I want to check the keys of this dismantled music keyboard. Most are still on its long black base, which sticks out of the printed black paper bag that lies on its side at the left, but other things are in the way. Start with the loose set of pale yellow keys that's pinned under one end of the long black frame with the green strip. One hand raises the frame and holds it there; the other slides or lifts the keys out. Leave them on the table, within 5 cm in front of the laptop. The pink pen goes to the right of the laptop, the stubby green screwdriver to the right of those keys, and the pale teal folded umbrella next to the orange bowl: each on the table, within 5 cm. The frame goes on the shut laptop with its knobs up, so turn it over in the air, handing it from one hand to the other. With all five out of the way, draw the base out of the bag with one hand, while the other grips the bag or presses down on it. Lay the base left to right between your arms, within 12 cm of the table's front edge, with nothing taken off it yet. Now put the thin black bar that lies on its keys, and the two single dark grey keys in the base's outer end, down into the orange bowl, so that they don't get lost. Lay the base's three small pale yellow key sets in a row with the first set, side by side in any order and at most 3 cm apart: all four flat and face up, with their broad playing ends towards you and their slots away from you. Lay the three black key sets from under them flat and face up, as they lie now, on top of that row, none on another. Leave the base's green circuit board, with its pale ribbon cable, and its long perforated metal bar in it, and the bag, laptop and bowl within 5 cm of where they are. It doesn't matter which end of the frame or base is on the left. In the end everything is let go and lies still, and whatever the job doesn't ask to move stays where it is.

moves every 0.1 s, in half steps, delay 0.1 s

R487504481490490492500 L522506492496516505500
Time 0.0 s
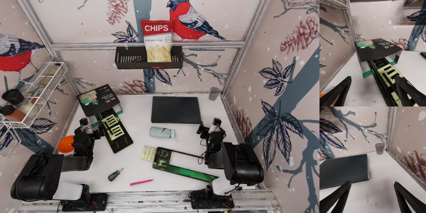C549 R574687380517520597597511481089 L402680378480517597598502520089

R477506463480478485500 L546512484491532508500
R466506444472468478500 L565516475488544511500
R461514441466464476500 L576514475487552513500
R456538437456460475477 L580520474485556514500
R453558432448460474477 L583528473482558515500
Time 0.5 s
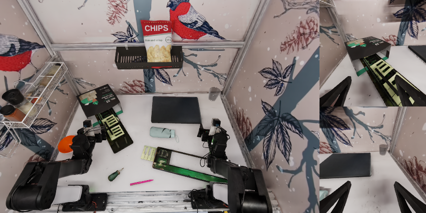C549 R569683371504528596600496497073 L412682375504522598600508495089

R452558429446458473488 L584532469482560517500
R452546429449458475500 L585532467482560517500
R453532432452458473500 L584530465482560515500
R454528430454458474500 L585526465484560516500
R455526426454458474500 L587520468485560514500
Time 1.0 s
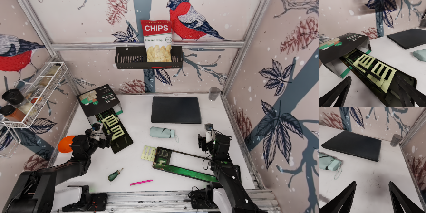C549 R562687359491552585596482521067 L426688368533535588591513461089

R454524423454458474500 L585512472487560515500
R453520421456458475500 L583508471489560513500
R455518422456458475500 L582508468489560513500
R459514421458458475500 L581512466487560513500
R463512420458460473500 L580518463485560514500
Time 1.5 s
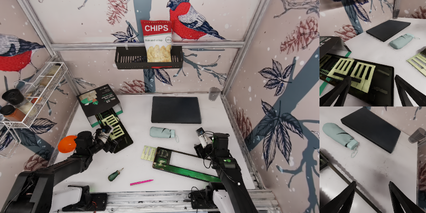C549 R554688348481571568585477548067 L439690364555543571573516434089

R468510420461462472500 L578520463485560514500
R470508420461464470500 L579520459485560514500
R475510422461466470500 L577520458485558512500
R479510423460468470500 L575518458485558512500
R483512425461468470500 L571518458484558511500
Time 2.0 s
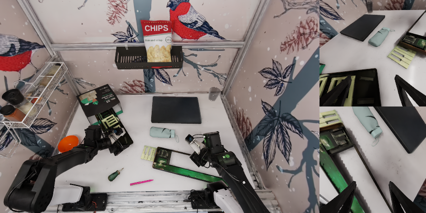C549 R546689335479587545565478573067 L454694359571555544545514412089

R484512427463468471500 L571516458484558511500
R485518430463468471500 L570516456484558511500
R487520432464470469500 L569518451482558511500
R495512452476482477500 L546512458485542506500
R499512460479484480500 L540510461485538506500
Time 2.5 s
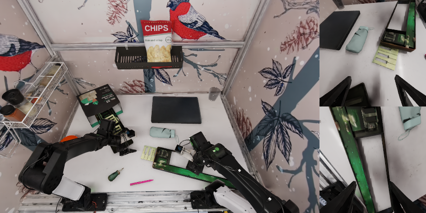C549 R540693323487597519541488590067 L468698354575564515512509401089

R499512464480486483500 L537508460486536504500
R495514465479484482500 L543506466486536504500
R496508473485490489500 L531502470487528500500
R499504477487492489500 L524502472487524500500
R498500480490494492500 L522500473489522501500
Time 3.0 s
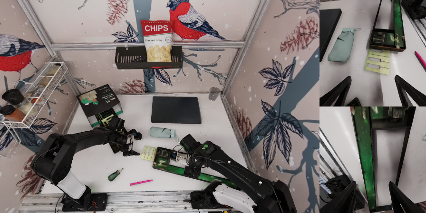C549 R539697319494599509532494595067 L473700351573568500496505400089

R499504478489492490500 L525500475489522501500
R498504480489492490500 L523498474489520501500
R500502481489494490500 L520500477487518500500
R500502481489494490500 L520500477487518500500
R500502481488494492500 L522500478488518498500
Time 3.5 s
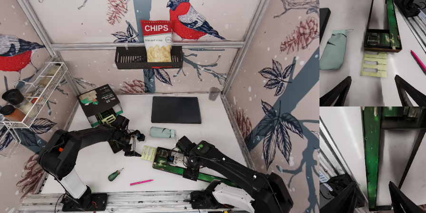C549 R537699317498600503525498597067 L477701349571570491485502401089

R501498484492496493500 L516496478490514499500
R504494487493498496500 L511494480491510497500
R504492489 L508492484491508497500
R506492489 L506492487491506495500
R506492489 L508492488491506495500
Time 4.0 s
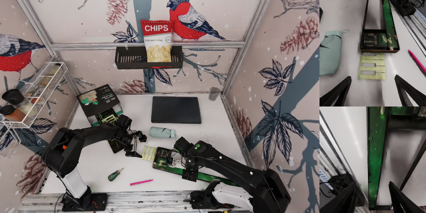C549 R537700316500600501523499597067 L478702348570571487481501402089

R506492489 L506494487491504495500
R505492491 L506494489493504496500
R503496492 L504496493
R502498494 L503496497
hold
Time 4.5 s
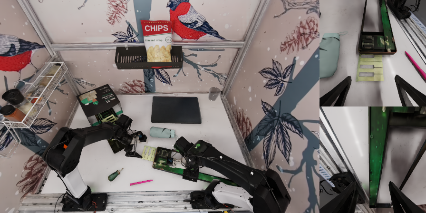C549 R538699315501600499523500597067 L479701346571569483479498402089

hold
hold
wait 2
R499520508501500503500
R501534515503502505500
R501538515503502505500
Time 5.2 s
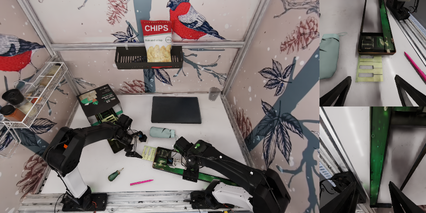C549 R537701315500600499524501597067 L479701346571568483479497402089

R503544509
R500540506
R501540504
R501534504
R501530504
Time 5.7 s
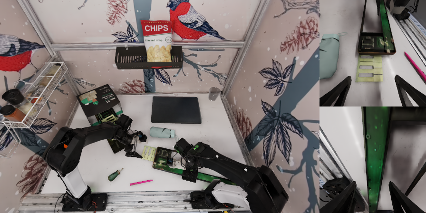C549 R537706316499600499525501597067 L479701346571568483479497402089

R503530503
R504530501
R504530499
R504524499
R504518499
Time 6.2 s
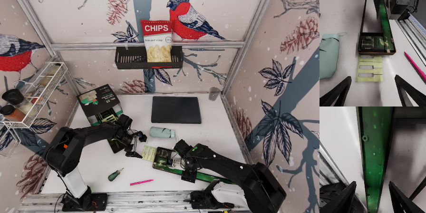C549 R537710317499600499525501597067 L479701346571568483479497402089

R504514499
R507512498
R508512496
R508510496
R503506497
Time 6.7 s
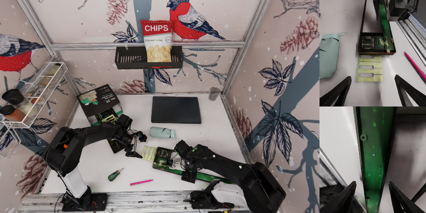C549 R538711316499600499524501597067 L479701346571568483479497402089

hold
hold
hold
hold
R500500500500500500460
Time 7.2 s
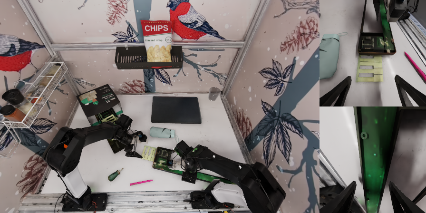C549 R538711316499600500524501597058 L479701346571568483479497402089

R500500500500500500460
R500500500500500500472
R500500500500500500485
R500500500500500500485
R500500500500500500485
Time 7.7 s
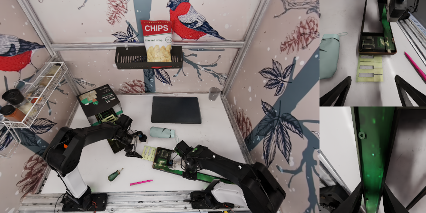C549 R538711316499600500524501597036 L479701346571568483479497402089

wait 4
R500480500
R501460503
R501432515
R497410533
R495412540
R501412530508498507490
R508412515509498509490
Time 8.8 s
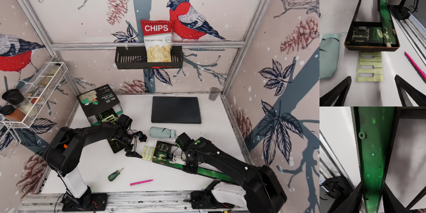C549 R537699322497600501525499597036 L479701346571568483479497402089

R509408509513500513490
R508398507521500518490
R507396504526502523490
R508406501526502523490
R508404503528502524490
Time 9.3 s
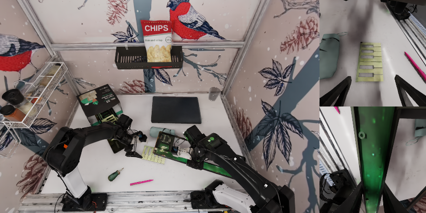C549 R540682323487598513528491596036 L479701346571568483479497402089

R504402506528502524490
R502406507528502524490
R498400512529502527490
R497398516528504530490
R496400520528504530490
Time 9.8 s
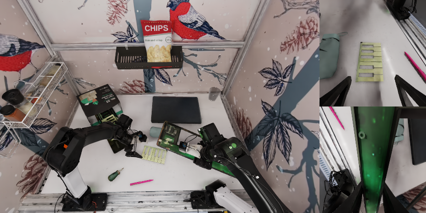C549 R543666323474592529536481591036 L479701346571568483479497402089

R491396527527504532490
R485394531527502534490
R484392537526502536490
R477394549521504539490 L513508498
R472402558515504539490 L527516496
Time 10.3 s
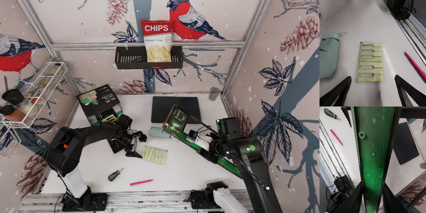C549 R544651328462583541547479586036 L479701346571568483479498402089

R469404561510504539490 L535522497
R469408568506508538490 L537530497
R468410570504510539490 L536534499
R469418568502512539490 L534530501
R475432549504508531490 L525524502
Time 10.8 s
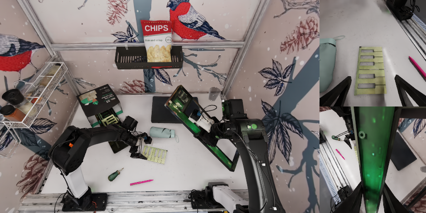C549 R540640342449577539556495583036 L487705345571568482477499403089

R478436541508508528490 L520520504497498501500
R478438539509508524490 L516518503
R480436542509508524490 L516518503
R482440540509506522490 L516514503
R484444537511504518490 L515512505
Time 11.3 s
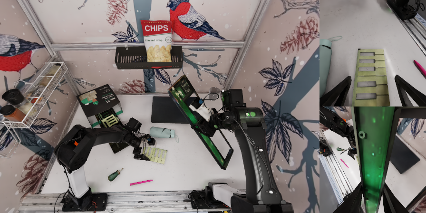C549 R538636347444573539560503580036 L490707344570568481477498403089

R485448531513504517490 L513510504
R486448529513504517490 L511510504
R487450527514502515490 L511510504
R487448532514502515490 L511510506
R488450530515502513490 L511510506
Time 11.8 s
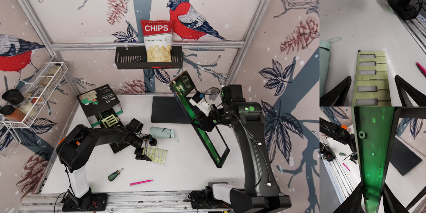C549 R536633350442571539562508578036 L492708344571568482477498403089

R490454524515502511490 L507508504
R492458518516500509490 L505508504
R492458516516500509490 L503506503
R492460516516500509490 L503508503
R492460516516500508490 L501508503
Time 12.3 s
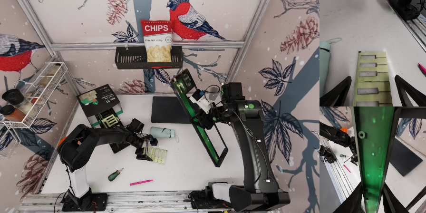C549 R536631352440569540563510577036 L492709345571568482477498403089

R494466513515498507490 L501506503
R495478509511498504490
R498488506506500502490
R499496502
hold
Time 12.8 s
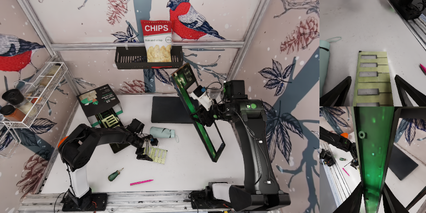C549 R535628353438566544563507578036 L493709345571569482478498403089

hold
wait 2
L502512507493494502500
L505524516486488504500
L503526516481482506500
L501520511477478505500
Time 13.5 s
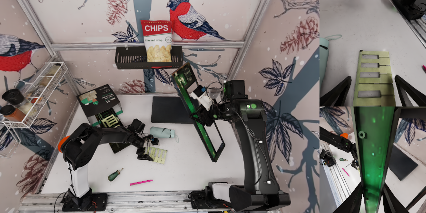C549 R535628353438565544563507578036 L494712346570569481481492402089

L499506504484482503500
L497502501491488501500
L495504490493494502500
L491504482
L487506475
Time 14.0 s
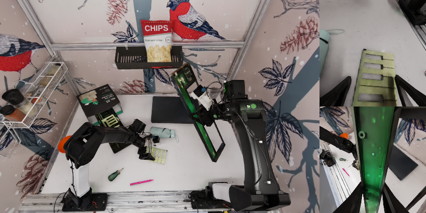C549 R535628353438565544563507578036 L494713347571568483488487402089

L484504472
L482504465495498503500
L484504467494498504500
L485504470494498504500
L485504474494498504500
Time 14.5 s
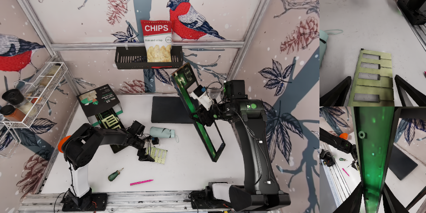C549 R535628353439566544563507577036 L494713345572567484489488401089

L485506476494498504500
L484508478494500506500
L484512478494500506500
L484514478494500506500
L484514478501506504500
L484514478508512503500
L484512478515520501500
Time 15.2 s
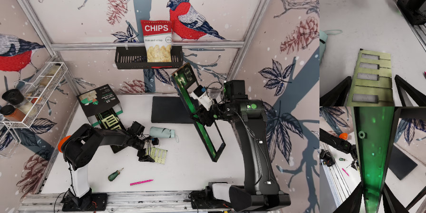C549 R535628353439566544563507577036 L494713345572567484487490401089

L484512478519522500500
L485510480515518501500
L487508481508512503500
L489506484503508503500
L491504484501506503500
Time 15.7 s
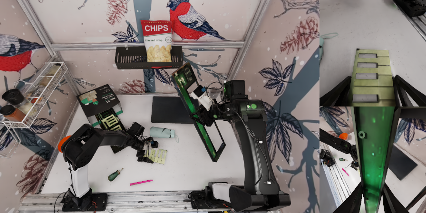C549 R535628353439566544563507577036 L493714344571568484479498402089

L491504484
L491504484
L490504486
L492502487
L493502489
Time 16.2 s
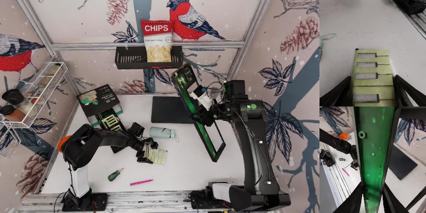C549 R535628353439566544563507577036 L493714343571568483477500403089

L494502492
L496502494
L497502497
hold
hold
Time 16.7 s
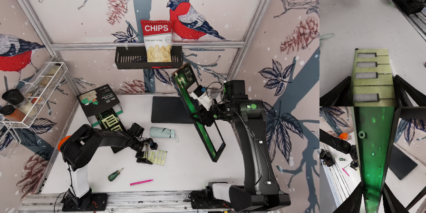C549 R535628353439566544563507577036 L492714342571568483477499403089

hold
L499502497497498501481
L499502497497498501481
L498502499497498501487
L498500499497498501487
L498502499497500501487
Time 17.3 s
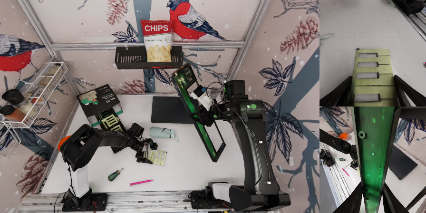C549 R535628353439566544563507577036 L492714342571569482477498403084

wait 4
L500474500
L500448500
L518426508503498499490
L542408525510496495490
L576414544516494489490
L592430552519490487490
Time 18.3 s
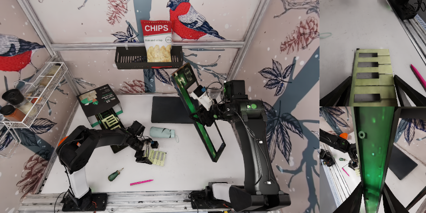C549 R535628353439566544563507577036 L494706341567571479479492403084

L599450556518488489490
L577468549516490491490
L580476556516488489490
L588474559516488489490
L606466569520488485490
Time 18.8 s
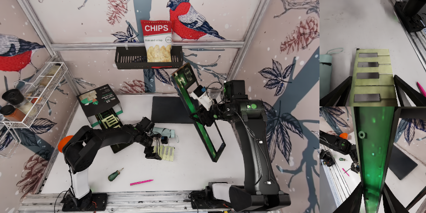C549 R535628353439566544563507577036 L506704345567573485485493401084

L592462558520492484490
L588464559520490484490
L590468564520488485490
L607468572520488484490
L587470556520490485490
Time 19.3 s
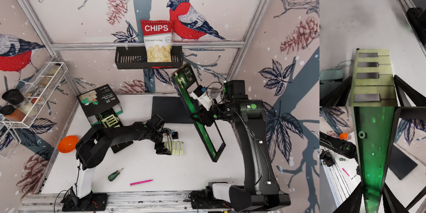C549 R535628353439566544563507577036 L522702353568573492491498400084

L582472557518490485490
L585474562517490487490
L602474574520488485490
L582476559517490487490
L576480557517490487490
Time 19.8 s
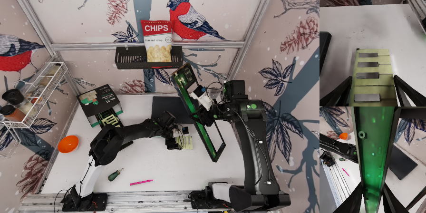C549 R535628353439566544563507577036 L534702360568573499497501400084

L578482562517490487490
L592482577520488485490
L575482561517492487490
L564494559515492488490
L556502559514494490490
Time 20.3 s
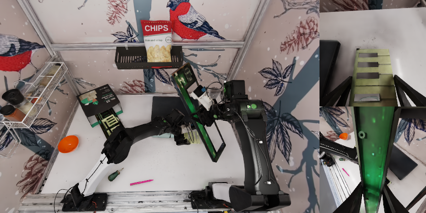C549 R535628353439566544563507577036 L546705369568573505503504400084

L561504565515494488490
L543500548515496488490
L527502540512498489490
L518498540513498487490
L525496544515500486490
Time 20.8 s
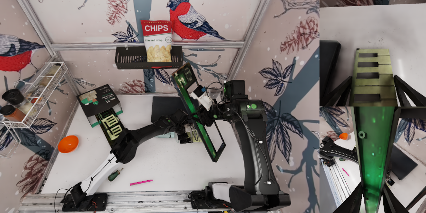C549 R535628353439566544563507577036 L550710373567574506505504400084

L526496542516500484490
L525492544516500484490
L521486545516500484490
L521488545516500484490
L518494542515500486490
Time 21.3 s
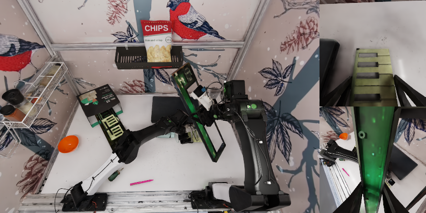C549 R535628353439566544563507577036 L551713375568573507505504400084

L516498539515500488490
L515498539515500488490
L513498536515500488490
L512498534514500490490
L512498534514500490490
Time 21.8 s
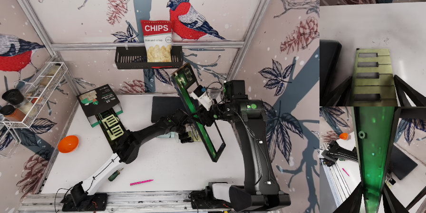C549 R535628353439566544563507577036 L552713376569572507505504400084

L513498532514500490490
L513498532514500490490
L511496529513500492490
L509496524511500493490
L506496515508500494490
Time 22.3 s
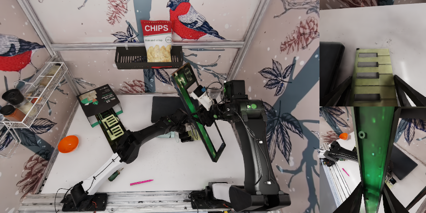C549 R535628353439566544563507577036 L553713379571570509505508400084

L504496508505500497490
L503498503
hold
hold
L501498498500500500514
